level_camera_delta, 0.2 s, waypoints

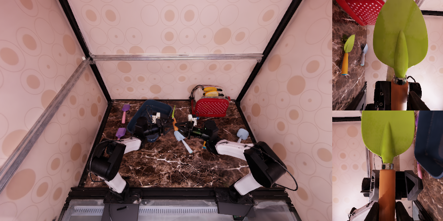R 64 668 438, -93 3 36, 1 100 -5, 21. L 30 685 465, 94 5 35, 3 -100 7, 54. Camera 905, 0 77 64, 100 0 0

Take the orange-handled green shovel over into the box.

R500503500499500499479 L519487518503497498501
